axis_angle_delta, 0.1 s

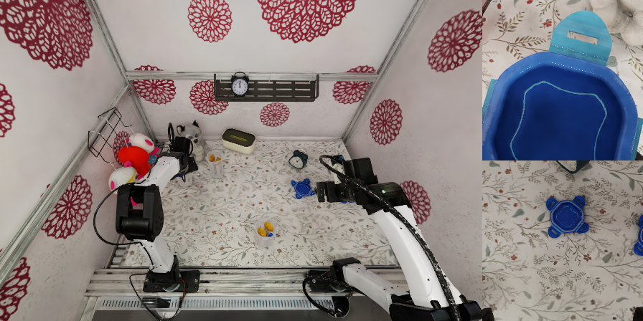R 248 -268 261, 57 5 -82, 9 -100 0, 92. L 431 323 133, 46 23 -86, 45 -89 0, 80. Camera -130 53 879, 64 0 -77, 0 -100 0

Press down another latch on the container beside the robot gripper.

right position: 0.0 0.0 0.0; gripper: 9.3
left position: -0.2 -0.2 -0.2; rotation: -0.51 0.72 -0.48 1.1; gripper: 9.3
